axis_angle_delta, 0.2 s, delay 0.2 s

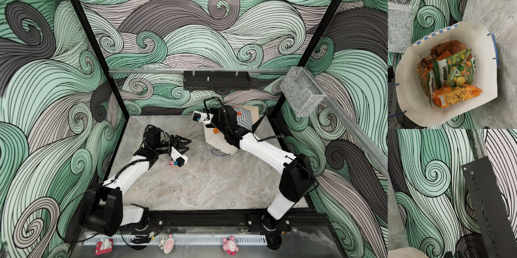R 447 -2 339, 86 48 -18, 34 -27 90, 4. L 301 86 241, 33 -90 -27, -22 21 -95, 45. Camera -153 60 887, 65 0 -76, 0 -100 0

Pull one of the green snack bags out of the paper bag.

right position: 0.1 -0.7 -0.5; rotation: -0.68 0.40 -0.61 2.4; gripper: 0.0
left gripper: 4.4
